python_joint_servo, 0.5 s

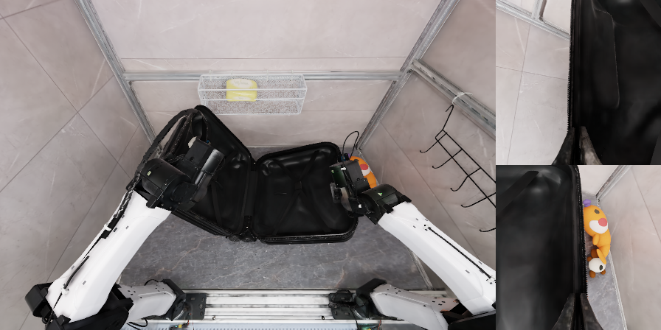R joints 24 71 63 -46 39 7, 324 -280 243, 66 -40 -63, -13 -90 43, 6. L joints -35 77 97 -79 -61 9, 292 281 392, 70 57 -43, -4 -57 -82, 7. Camera -48 63 802, 64 0 -77, 0 -100 0
right.servo_j([0.411, 1.242, 1.107, -0.805, 0.682, 0.129])
right.gripper.move(0.006)
left.servo_j([-0.606, 1.349, 1.686, -1.381, -1.060, 0.151])
left.gripper.move(0.007)

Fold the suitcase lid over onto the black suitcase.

right.servo_j([0.401, 1.257, 1.072, -0.823, 0.648, 0.103])
right.gripper.move(0.000)
left.servo_j([-0.602, 1.333, 1.720, -1.380, -1.007, 0.236])
left.gripper.move(0.040)
